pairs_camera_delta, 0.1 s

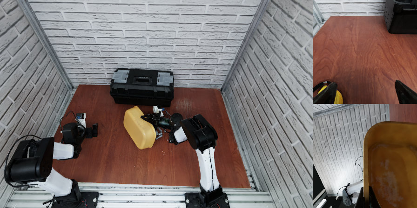R -72 76 873, -97 -23 1, -17 73 66, 5. L -401 125 943, 0 -39 92, 100 1 0, 93. Camera 885, 2 -63 -78

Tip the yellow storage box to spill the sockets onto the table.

R: position x=+0 y=-2 z=-1 rotation rx=+1.1 ry=+0.0 rz=+0.3 grip=-5 | L: position x=+0 y=+0 z=+0
